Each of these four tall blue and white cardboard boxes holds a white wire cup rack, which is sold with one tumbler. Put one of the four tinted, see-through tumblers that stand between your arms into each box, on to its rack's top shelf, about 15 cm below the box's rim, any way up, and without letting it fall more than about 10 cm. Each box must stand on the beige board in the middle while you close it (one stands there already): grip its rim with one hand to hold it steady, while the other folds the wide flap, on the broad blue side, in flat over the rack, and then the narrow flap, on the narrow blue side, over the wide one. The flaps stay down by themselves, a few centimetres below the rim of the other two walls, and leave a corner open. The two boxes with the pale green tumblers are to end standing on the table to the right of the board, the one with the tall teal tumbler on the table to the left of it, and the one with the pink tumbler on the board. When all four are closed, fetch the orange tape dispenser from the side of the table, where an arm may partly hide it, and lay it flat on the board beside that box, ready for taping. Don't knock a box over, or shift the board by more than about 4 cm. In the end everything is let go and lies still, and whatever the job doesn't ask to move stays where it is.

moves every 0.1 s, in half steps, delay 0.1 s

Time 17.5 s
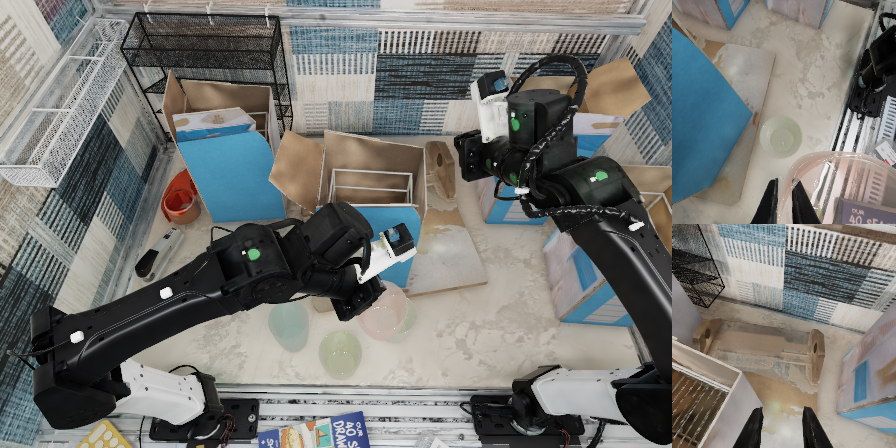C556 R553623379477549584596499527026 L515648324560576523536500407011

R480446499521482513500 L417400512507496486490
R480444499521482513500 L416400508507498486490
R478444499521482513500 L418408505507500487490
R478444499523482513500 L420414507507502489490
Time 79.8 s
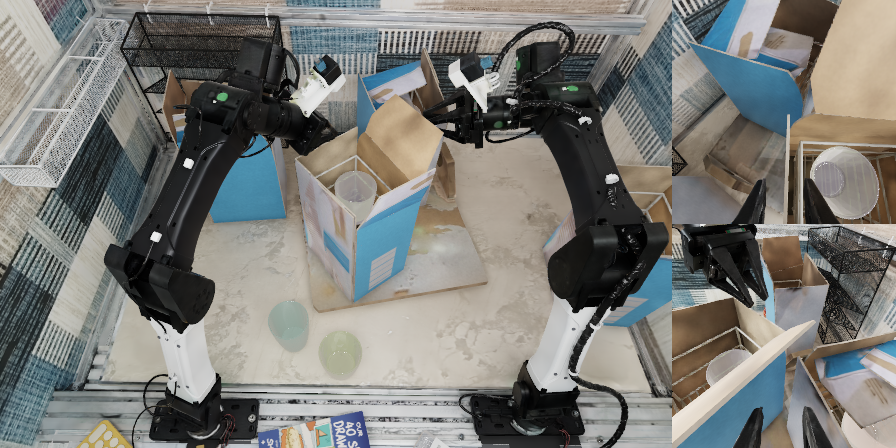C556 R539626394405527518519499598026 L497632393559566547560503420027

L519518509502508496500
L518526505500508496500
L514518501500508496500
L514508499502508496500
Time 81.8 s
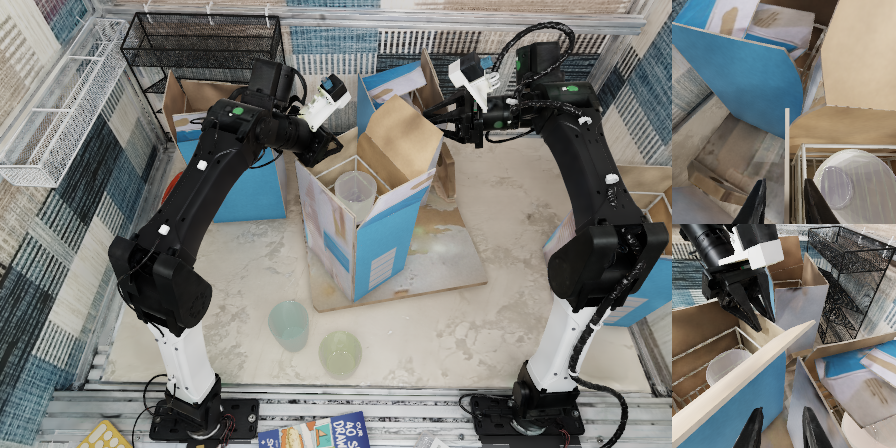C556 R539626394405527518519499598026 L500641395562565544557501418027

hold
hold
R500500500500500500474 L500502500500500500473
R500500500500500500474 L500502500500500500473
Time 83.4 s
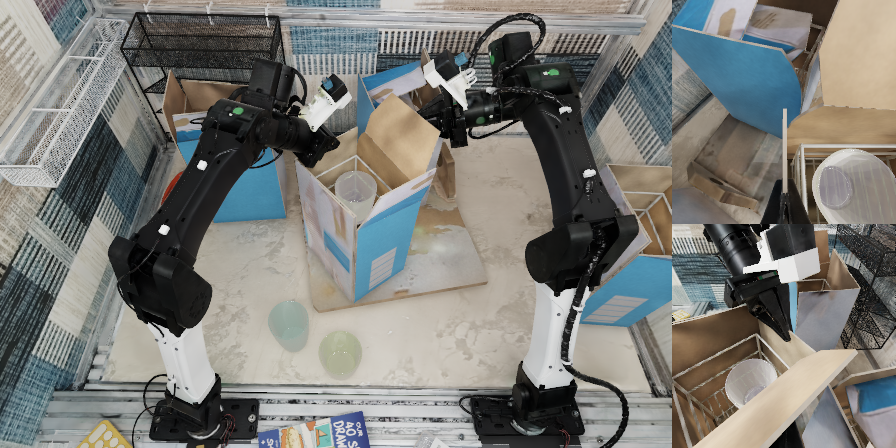C556 R528624389406533506507501600000 L500641395562565544557501418003

R454478445498510472500
R465480452500510476500
R461492452502508474500
R465510458502508472500
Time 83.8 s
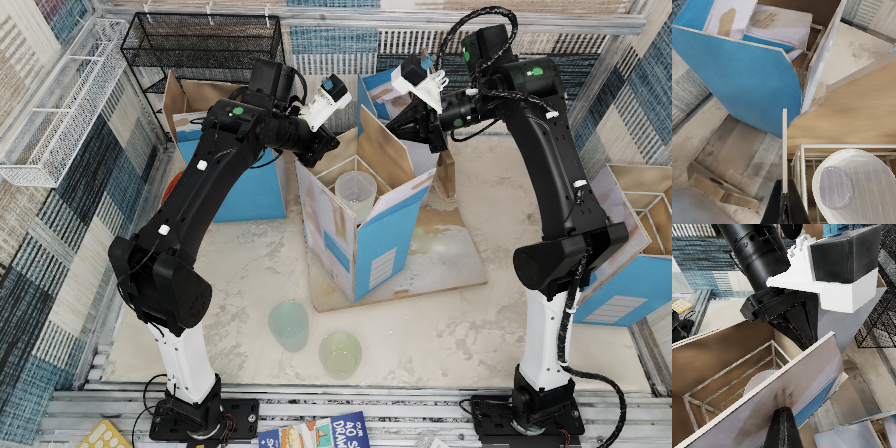C556 R518623382410544505507501600000 L500641395562565544557501418003

R466526464504508468500
R464538464506506466500
R472546472504508468500
R483552481504512470500
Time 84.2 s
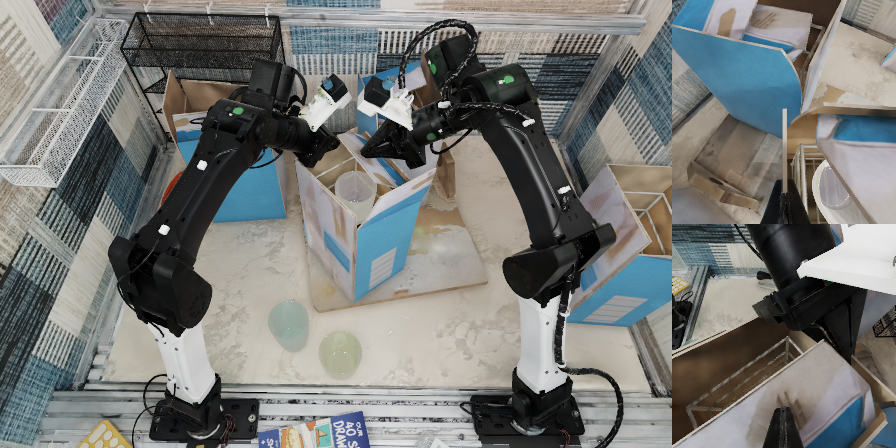C556 R510631376419558504506502600000 L500641395562565544557501418003

R494544494507516478500
R496532504511518485500
R501514510516516495500
R501516512514514497500
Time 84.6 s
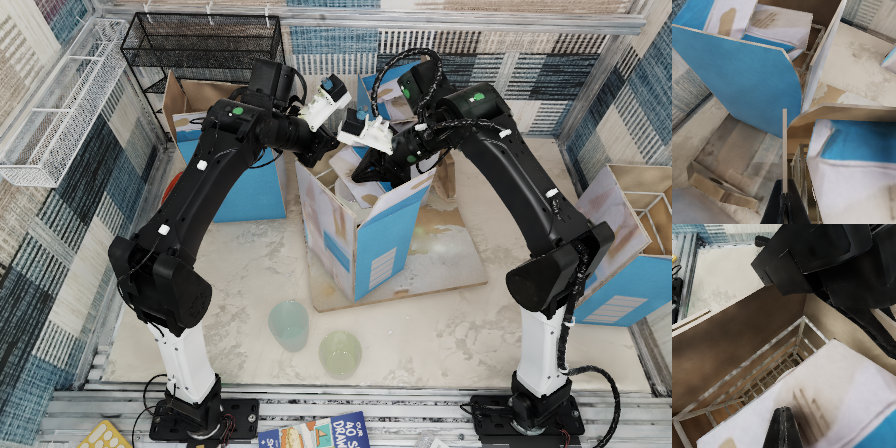C556 R507641373427568505510503599000 L500641395562565544557501418003

R501518512508510497500
R501522512504508498500
R501504512502508496500
R501486512502510494500
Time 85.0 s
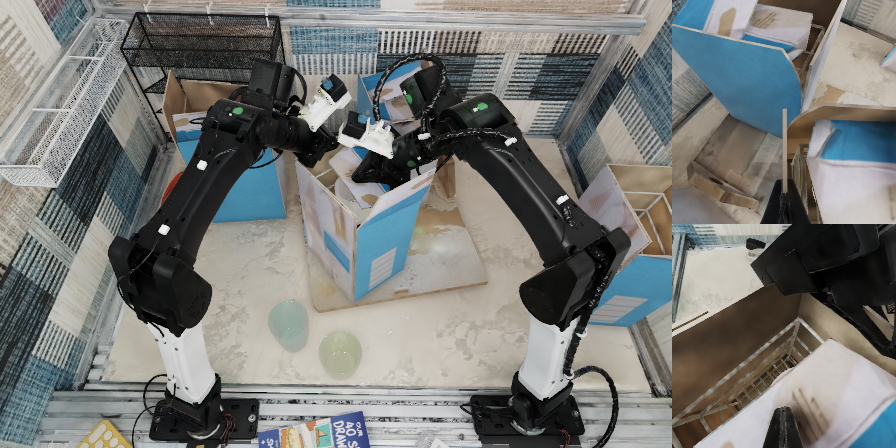C556 R507641373426566510513499599000 L500641395562565544557501418003

R497470516500516494500
R497458516500520498500
R503440510498526502500
R509428507496530504500
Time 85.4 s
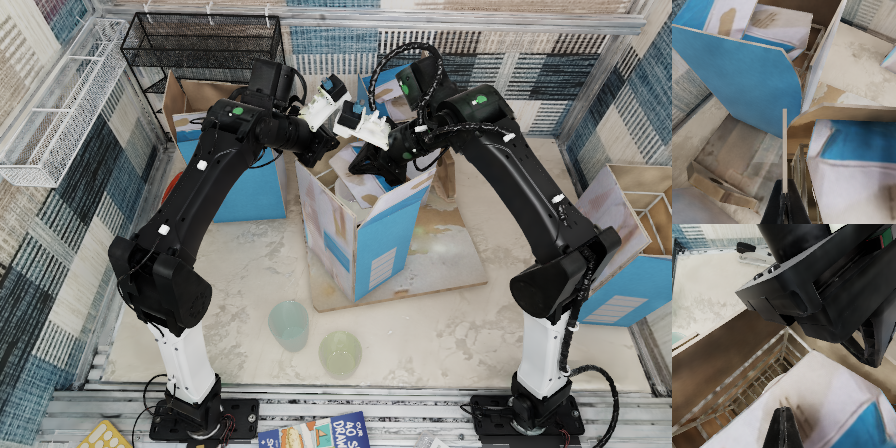C556 R505637375428567515518498598000 L500641395562565544557501418003

R516418495497534508500
R525420482495534510500
R530434474493532509500
R541422459499530510500
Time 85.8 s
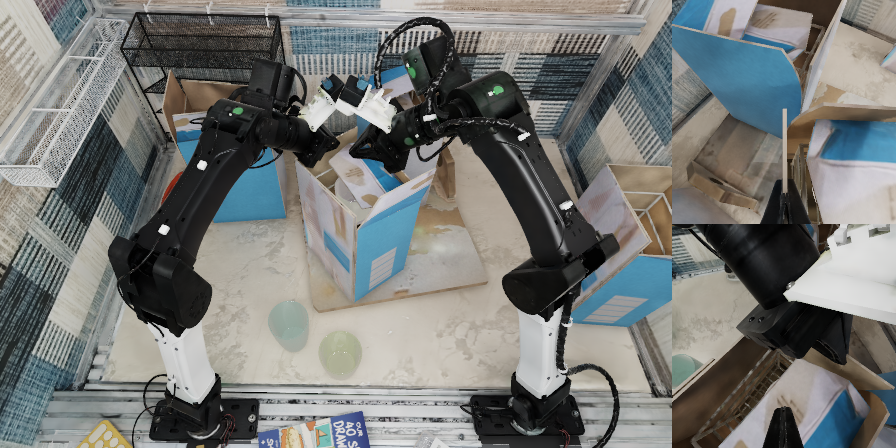C556 R506627375428565523531500595000 L500641395562565544557501418003

R550408445505530512500
R554406434507526512500
R557418430507526510500
R558440432504524506500
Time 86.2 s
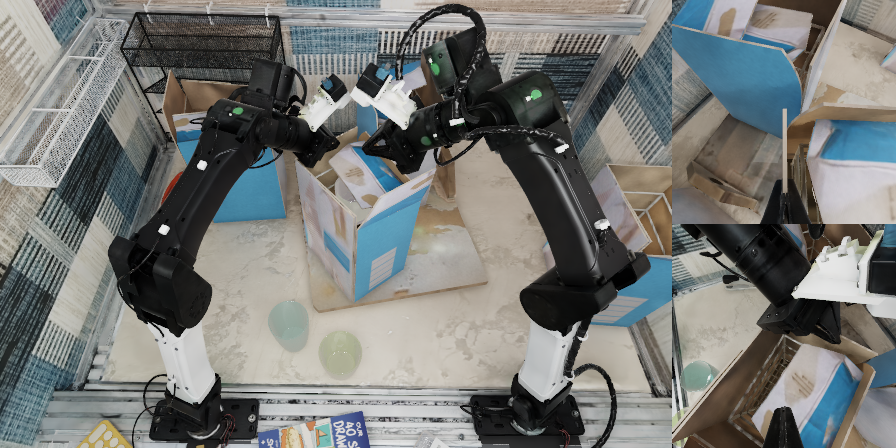C556 R511617368429563532542502591000 L500641395562565544557501418003

R554462436500524502500
R556474436502526502500
R558482432504528502500
R556486436506528504500
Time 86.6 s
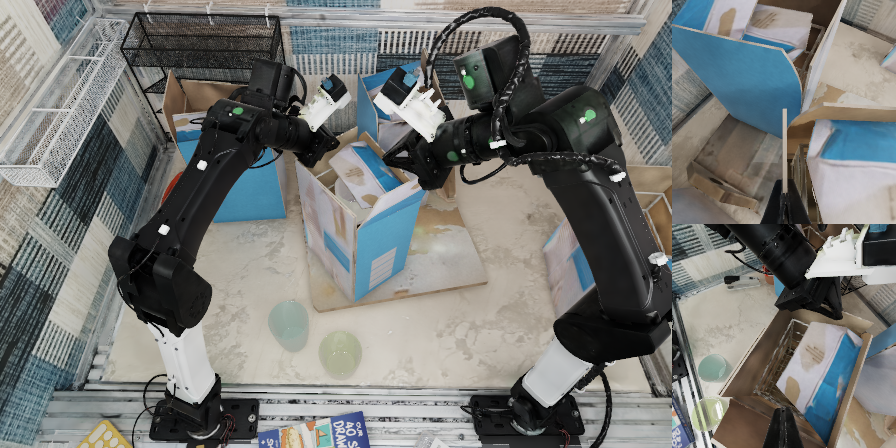C556 R519613356432564536550504587000 L500641395562565544557501418003

R551492447511534507500
R545508457513538507500
R536514474511536507500
R526518496513542507500
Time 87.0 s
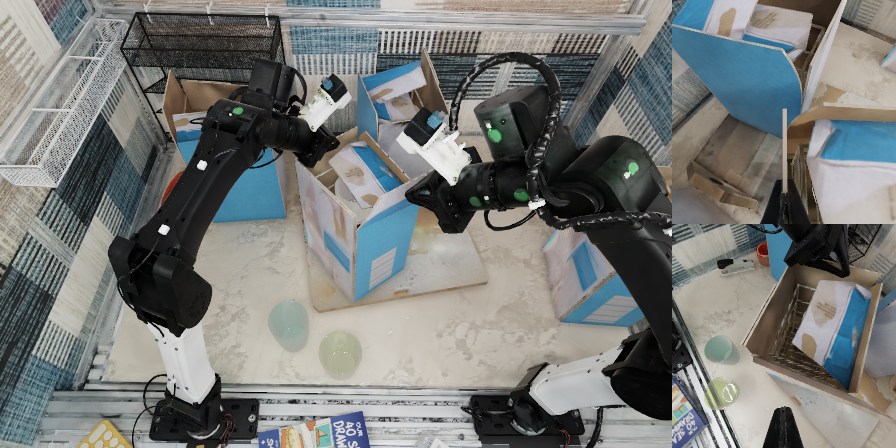C556 R526618343438567542559503581000 L500641395562565544557501418003

R517526513513548509500
R497524540511550507500
R484508565513552509500
R470480592515546513500
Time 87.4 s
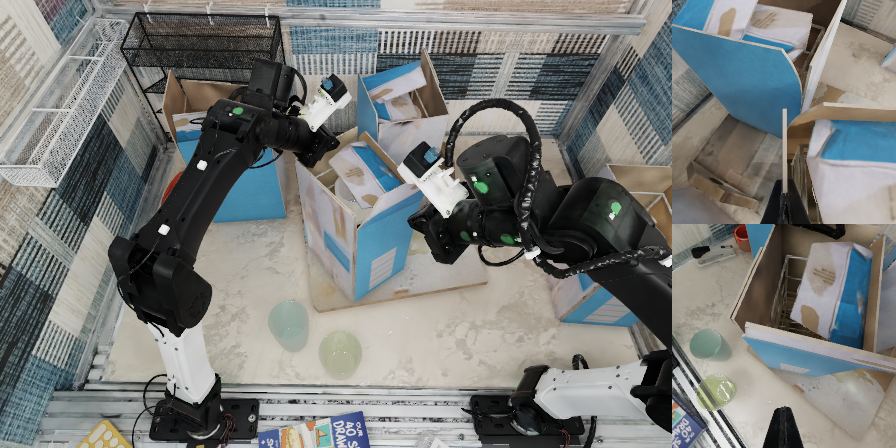C556 R526627342449568553573501569000 L500641395562565544557501418003

R460476599513538511500
R464468587513528511500
R463472579513518511500
R467484576513512511500
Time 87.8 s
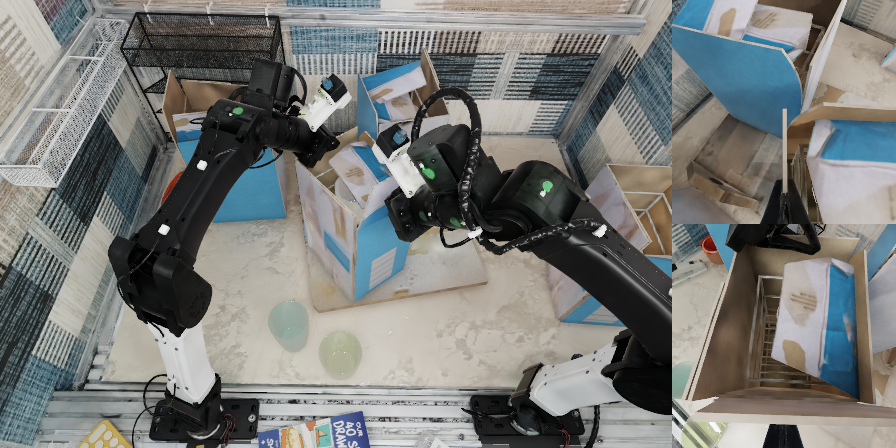C556 R519630352456569557579499561000 L500641395562565544557501418003

R468488568511508511500
R470500558511502509500
R473502544511498509500
R476502538511494509500
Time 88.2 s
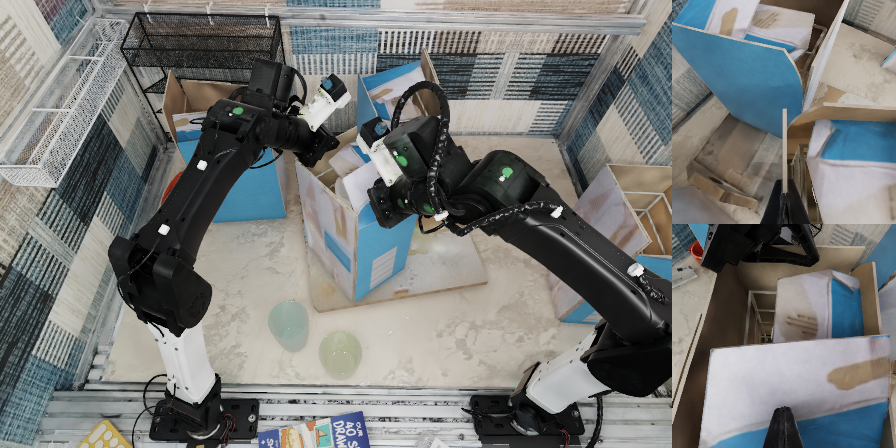C556 R514634360458570558581500559000 L500641395562565544558501418003

R478508534510494505500
R482510531508496505500
R486508525508496505500
R491504521508498505500
